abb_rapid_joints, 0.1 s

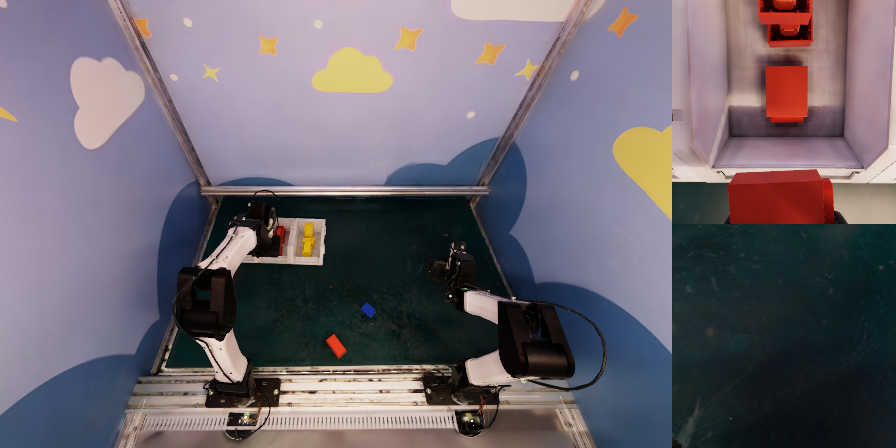R joints -2 86 29 20 10 8, 369 -350 63, 76 -20 -62, -27 -96 -1, 97. L joints -4 105 80 -45 -1 -2, 413 274 104, 33 0 -94, -4 -100 -1, 42. Camera -113 48 908, 63 -1 -78, -1 -100 0
T_ROB_R: MoveAbsJ [-2.4,86.2,29.2,19.8,9.6,8.3], vmax, fine, tool0;
T_ROB_R: g_MoveTo 96.7;
T_ROB_L: MoveAbsJ [-4.1,105.0,80.4,-45.4,-1.0,-2.0], vmax, fine, tool0;
T_ROB_L: g_MoveTo 41.7;

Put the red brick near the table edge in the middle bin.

T_ROB_L: MoveAbsJ [-3.9,109.9,80.8,-37.0,-0.4,-1.4], vmax, fine, tool0;
T_ROB_L: g_MoveTo 0.0;
